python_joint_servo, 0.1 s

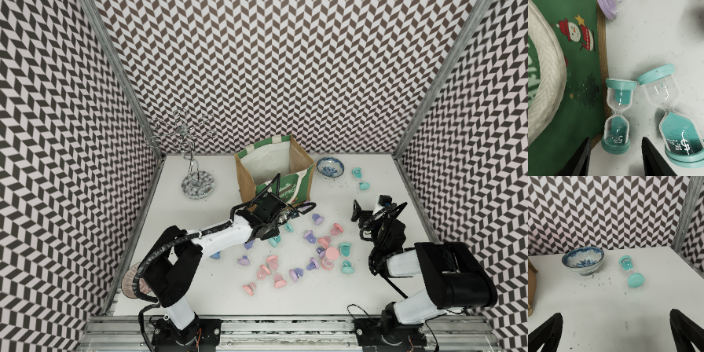R joints 0 89 14 67 3 2, 377 -308 122, 99 -4 -15, -5 -100 -3, 92. L joints -43 97 62 -21 -13 36, 333 51 78, 53 -19 -83, -83 -31 -47, 47. Camera -112 62 883, 63 1 -77, 0 -100 -1
right.servo_j([-0.001, 1.556, 0.245, 1.174, 0.053, 0.036])
right.gripper.move(0.092)
left.servo_j([-0.747, 1.695, 1.077, -0.372, -0.233, 0.627])
left.gripper.move(0.047)

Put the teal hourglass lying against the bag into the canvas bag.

left.servo_j([-0.732, 1.752, 1.092, -0.337, -0.218, 0.627])
